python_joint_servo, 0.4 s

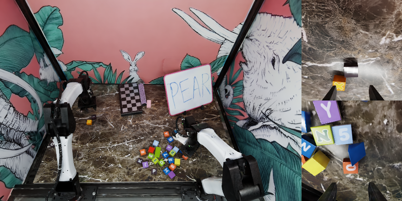R joints 14 75 44 -59 0 -31, 192 -255 70, 2 1 -100, 70 -71 1, 45. L joints 3 132 115 -71 1 -11, 457 318 76, 3 -2 -100, 21 -98 3, 46. Camera -136 -36 910, 63 -2 -78, -1 -100 2
right.servo_j([0.250, 1.308, 0.773, -1.023, 0.008, -0.532])
right.gripper.move(0.045)
left.servo_j([0.045, 2.299, 2.014, -1.243, 0.012, -0.187])
left.gripper.move(0.046)

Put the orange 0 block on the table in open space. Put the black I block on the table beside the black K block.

right.servo_j([0.254, 1.317, 0.761, -1.034, 0.010, -0.536])
left.servo_j([0.041, 2.312, 1.997, -1.253, -0.005, -0.197])
left.gripper.move(0.045)
